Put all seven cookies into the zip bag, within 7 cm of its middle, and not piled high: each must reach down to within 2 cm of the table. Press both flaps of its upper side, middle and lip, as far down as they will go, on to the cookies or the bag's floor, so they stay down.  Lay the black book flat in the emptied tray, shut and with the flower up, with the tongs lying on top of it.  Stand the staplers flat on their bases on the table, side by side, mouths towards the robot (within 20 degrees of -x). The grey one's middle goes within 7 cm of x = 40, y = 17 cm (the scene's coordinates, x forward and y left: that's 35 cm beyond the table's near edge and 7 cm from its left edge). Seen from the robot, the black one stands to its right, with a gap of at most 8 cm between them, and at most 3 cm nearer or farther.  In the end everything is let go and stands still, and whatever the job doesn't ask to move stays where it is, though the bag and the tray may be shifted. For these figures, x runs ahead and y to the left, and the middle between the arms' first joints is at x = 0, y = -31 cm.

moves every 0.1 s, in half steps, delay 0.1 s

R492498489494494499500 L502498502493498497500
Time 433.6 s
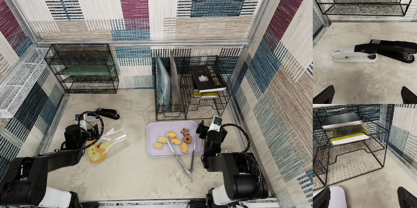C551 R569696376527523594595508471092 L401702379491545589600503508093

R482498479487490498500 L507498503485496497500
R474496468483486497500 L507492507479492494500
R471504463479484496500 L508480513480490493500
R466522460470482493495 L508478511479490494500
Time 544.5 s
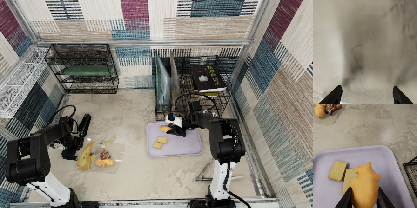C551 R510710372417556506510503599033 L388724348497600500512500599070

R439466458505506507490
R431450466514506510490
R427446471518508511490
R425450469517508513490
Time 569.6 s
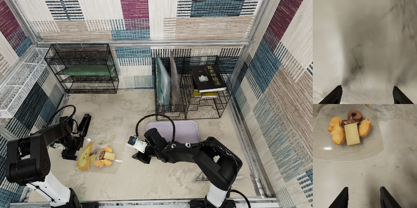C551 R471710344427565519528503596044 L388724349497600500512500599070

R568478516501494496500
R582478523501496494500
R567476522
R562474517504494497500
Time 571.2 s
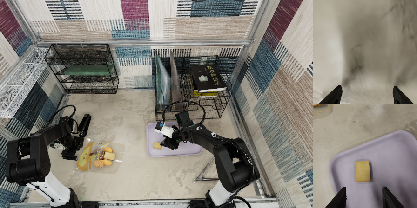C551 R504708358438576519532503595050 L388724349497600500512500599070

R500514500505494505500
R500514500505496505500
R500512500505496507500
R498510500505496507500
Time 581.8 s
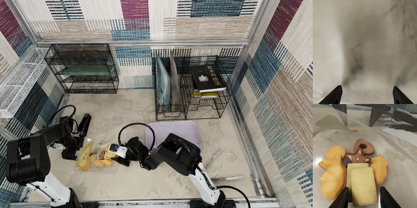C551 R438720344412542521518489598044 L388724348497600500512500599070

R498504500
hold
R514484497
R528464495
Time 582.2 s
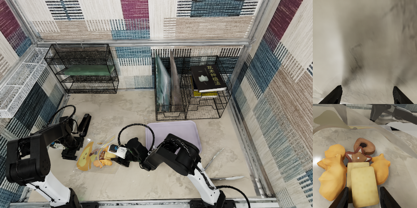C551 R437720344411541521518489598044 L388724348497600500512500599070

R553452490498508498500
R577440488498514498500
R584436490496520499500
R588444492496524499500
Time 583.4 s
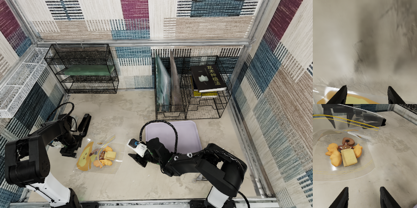C551 R468698343420541544545493589045 L387715350497600501512500599053

R583488519488522492507 L517454491501516504491
R594486525486524490500 L522458490499522506495
R579488518488520492500 L520462498501522506500
R576488514488520492505 L521462502505524507491
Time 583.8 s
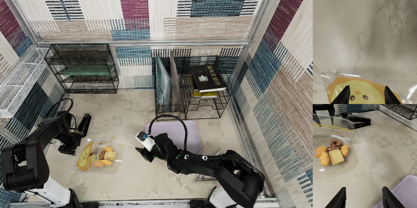C551 R478692348425542551554495584050 L391712348496600499519501598047

R580490514488520490505 L523462504506526509491
R589482520488522492500 L531460502508530511495
R575482519491520494500 L525466501506524509500
R570478515491518494505 L523466502506524509491
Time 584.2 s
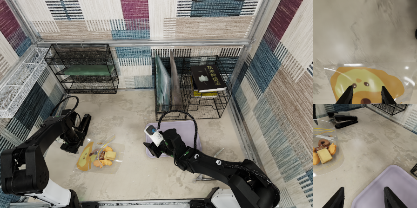C551 R489689352432546558564496577055 L396708348494600502532500595038

R570474517489518494505 L525466501506524509491
R579460522491520496500 L531462504508528511495
R566464518494518499500 L525464505510524508500
R565468512491516498500 L523464506510524508491
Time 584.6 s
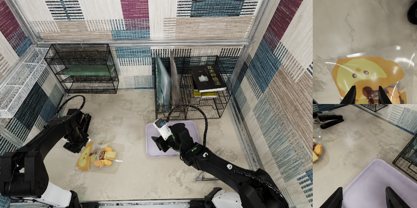C551 R500683358441548565573497568060 L401705347491600503545501589028

R567472512489516498500 L523466506508524511491
R577462518489518498500 L531464504508528511495
R563464511492514500500 L524468508508522509500
R560464507492514500509 L525470505509514506500
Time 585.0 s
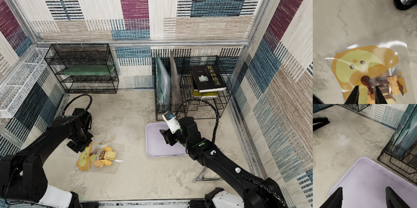C551 R510678363450551570580498559062 L407702346488599505556502583021

R562468507489514498509 L529470503507508505500
R574462513489516498505 L539470501507506505500
R560466507494514499500 L531472504509502502500
R558468505492512500505 L531474502509498502500
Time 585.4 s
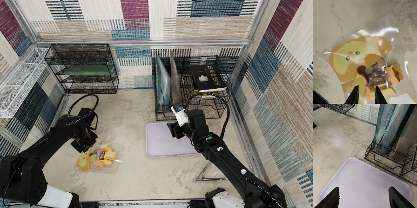C551 R520673368457553574586499550068 L412700345488599506560502580021

R560472507490512500505 L535476500507496503500
R570462517492516500500 L543476500509496502500
R557472514494512499500 L535478502508496500500
R551484513489510498500 L517484503506494501500
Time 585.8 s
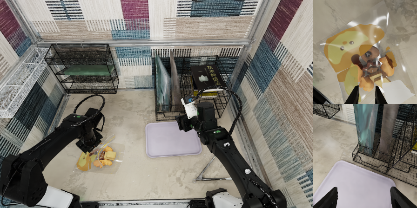C551 R530666373465553577591500541073 L419699344487599507561502579021

R554488518487512498500 L503486506504494501500
R567480530489516498500 L500486508506494501500
R555482520491512498500 L500488508507496503500
R552482519491512498509 L500490508507498503500
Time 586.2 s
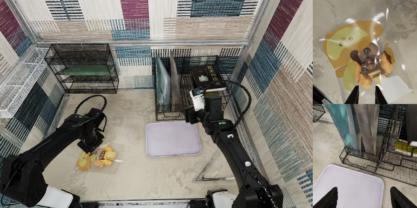C551 R540663379474556578595501531073 L419698344487599507559502581021

R555482520491512498509 L500488508
R567478530491516498505 L500490508
R555484520491514498500 L499490506
R555484520491514498500 L501494504
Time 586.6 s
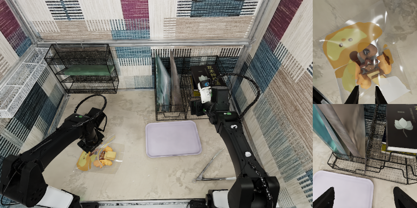C551 R549659386481558579598502522081 L419697345486599509559501581021

R559484522491516498500 L500496502
R569478530491518498500
R561484521491518498500
R552488515489514498509
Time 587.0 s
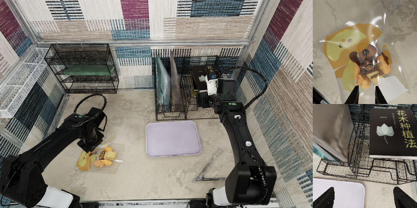C551 R558655393489560579599501513083 L419697345486599510559500581021

R544492508489514498509
R544490508492512500505
R541494502492512500500
R532496498492510500500
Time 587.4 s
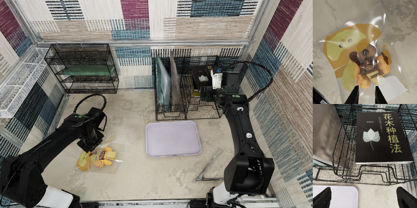C551 R564653397494561579600501507090 L419697345486599510559500581021

R526498497492508500500
R524498496492508501500
R524498496494508501500
R524498496494508501500
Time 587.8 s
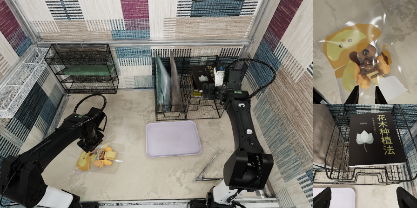C551 R566653399496562578600501505090 L419697345486599510559500581021

R524496496494508501500
R521498494494506501500
R517500491494504501500
R512502486494504501500
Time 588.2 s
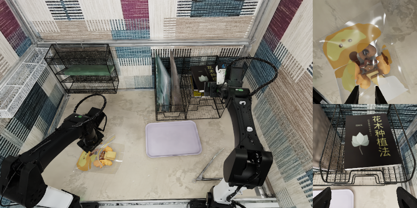C551 R568652400498563578600501502090 L419697345486599510559500581021

R508502486
R508500486
R508500486
R508498488
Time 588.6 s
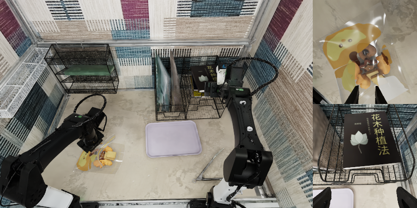C551 R568652399498564577600501501090 L419697345486599510559500581021

R504498491
R501494494
R497494496
R500492498
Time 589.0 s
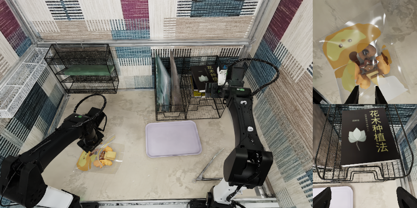C551 R569653398499565576600501501090 L419697345486598510559500581021

R500492498
R500492498
R500492498
R500492498
R500492498
R500492498
R500496500
hold
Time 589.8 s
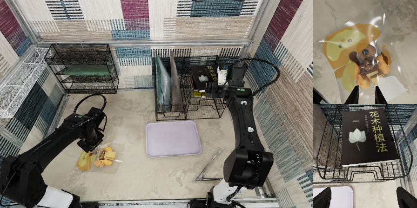C551 R569652398499565576600501501090 L419697345486598510559500581021

hold
hold
R491512528498494490500 L507508493
R484524554496490480500 L514516487
R476538578493488473500 L521524480
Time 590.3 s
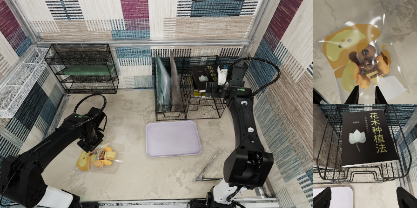C551 R569650401500563577600497502090 L420698345486599510559500581021

R476552568489488476500 L517522481
R478564567487488474500 L515522481
R482560568488488470500 L517522483
R478554579490488467500 L520526478
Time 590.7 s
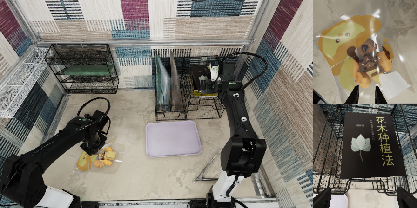C551 R566656410503566575599488507090 L423701342486599510560501580021

R481566561491490473500 L521532480
R488578535491494483500 L519534482
R499576514494496489500 L516536487
R500574510495498493500 L514536489
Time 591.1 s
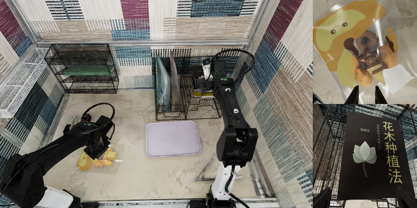C551 R563662417506567574597479511090 L426705339486599510560501580021

R498558509495498495500 L513538492
R496536509 L513540493
R515524505499500496500 L511542494
R534528498497504496500 L511546494
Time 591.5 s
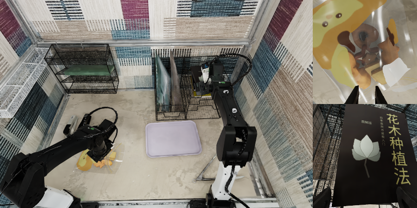C551 R564666417507567574597478511090 L428709339487599511560498580021

R550530493495506497500 L509546492
R561528489495506497500 L509546492
R572528484493510497500 L505536493
R576528482493510495500 L502528491
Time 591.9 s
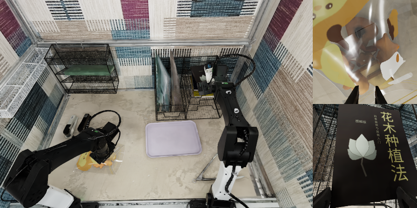C551 R569666417506566575597480510090 L430713339487598512559498580021

R564528482493510493500 L500528490494498503500
R562528482492512489500 L500528490494498501500
R562528470490514488500 L500528490492498501500
R564528460490516488500 L500528490494498501500
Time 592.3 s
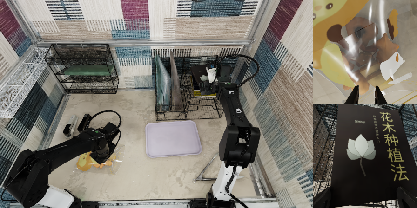C551 R569666417502566575598483513091 L430713339487598512559498581021

R564528449490516488500 L500526490494498501500
R563526447489516486500 L500526490494498501500
R562526450491516485500 L500526490492498501500
R560526452491516485500 L500526490492500501500
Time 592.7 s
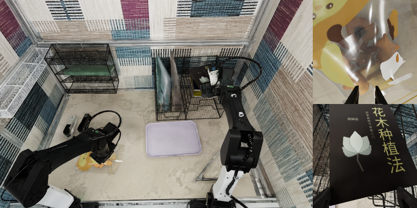C551 R570666412502566575598483513091 L430713339487598512559498581021

R558526452492516487500 L500526490494500501500
R555524455493516487500 L500526490494500501500
R553524456493514487500 L500526490492500501500
R548524454492514487500 L500526490494500501500
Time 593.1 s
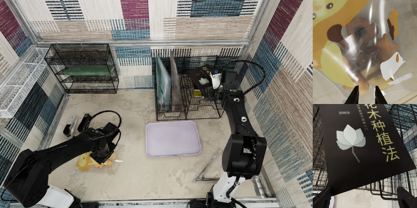C551 R572667406504566575598481511091 L430713339487598512559498581021

R544522455492512489500 L500526490494500501500
R519520460493504493500 L500526490492500501500
R503522461493500497500 L500526490492500501500
R499522462495498497500 L500526490494500501500
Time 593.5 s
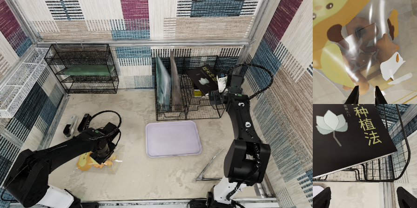C551 R579666400511567574597478505091 L430713339487598512559498581021

R497522472493498497500 L500526490494500501500
R499520484 L500526490492500501500
R471516499 L500526490492500501500
R442514505 L500526490494500501500
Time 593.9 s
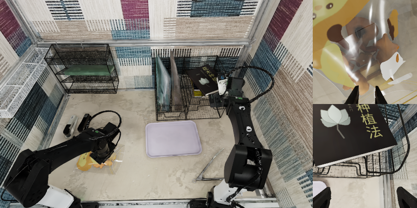C551 R579667397512567573597477505091 L430713339487598512559498581021

R418512509 L500526490494500501500
R432512507 L500526490494500501500
R464484501496498501500 L500526490492500501500
R487464498496498503500 L500526490492500501500
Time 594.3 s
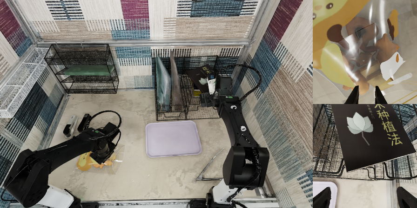C551 R566666398509567574597476509091 L430713339487598512559498581021

R491452498496494503500 L500526490494500501500
R489466496494492503500 L500526490494500501500
R496490489492498514500 L500526490492500501500
R501510486492502522500 L500526490492500501500
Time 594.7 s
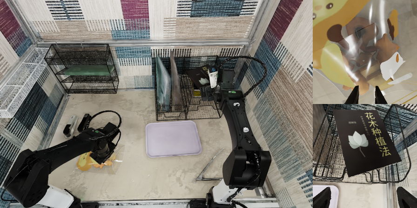C551 R566654399508564577597477509091 L430713339487598512559498581021

R505512485493506528500 L500526490494500501500
R502506487497508527500 L500526490494500501500
R498498488499506527500 L500526490494500501500
R496492491503506526500 L500526490494500501500
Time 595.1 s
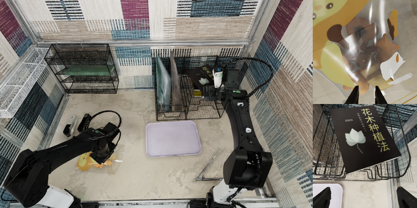C551 R569655397505566575599487504091 L430713339487598512559498581021

R500488490503506526500 L500526490492500501500
R500488490504506524500 L500526490494500501500
R497494493501502518500 L500526490494500501500
R491498496500500512500 L500526490492500501500
